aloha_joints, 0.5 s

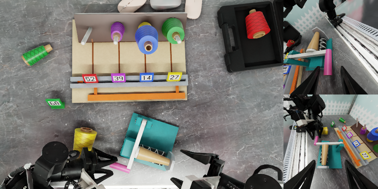R joints 27 34 32 -35 -34 -31, 151 -121 188, 33 80 -51, 94 -31 12, 70. L joints -34 65 13 6 51 69, 125 66 74, -5 -89 -45, -84 28 -46, 49. Camera 278 -4 719, 10 -3 -99, 0 -100 3
[-0.597, 1.137, 0.234, 0.112, 0.887, 1.207, 0.53, 0.469, 0.597, 0.560, -0.613, -0.589, -0.541, 0.76]

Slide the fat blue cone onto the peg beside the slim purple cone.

[-0.408, 1.000, 0.337, -0.371, 0.964, 1.457, 0.54, 0.469, 0.597, 0.560, -0.613, -0.589, -0.541, 0.76]
